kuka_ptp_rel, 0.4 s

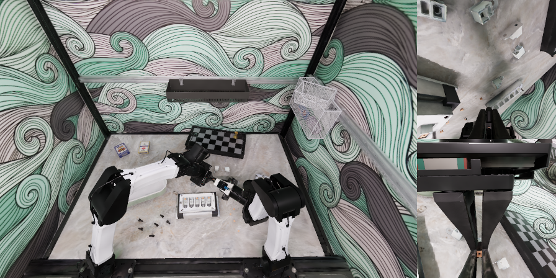R joints 16 110 19 84 -36 -33, 331 -104 108, 61 79 -9, 72 -50 49, 7. L joints -44 117 91 -31 12 -99, 345 -82 109, 24 -52 -82, 71 -48 52, 7. Camera -123 -65 854, 69 -1 -72, 0 -100 1

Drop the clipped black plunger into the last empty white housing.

R: PTP_REL {A1 0.37, A2 -0.47, A3 -0.04, A4 -0.45, A5 0.73, A6 0.02}
R: GRIP(0.0)
L: PTP_REL {A1 -0.20, A2 -0.12, A3 -0.12, A4 -0.11, A5 -0.66, A6 -0.14}
L: GRIP(22.0)
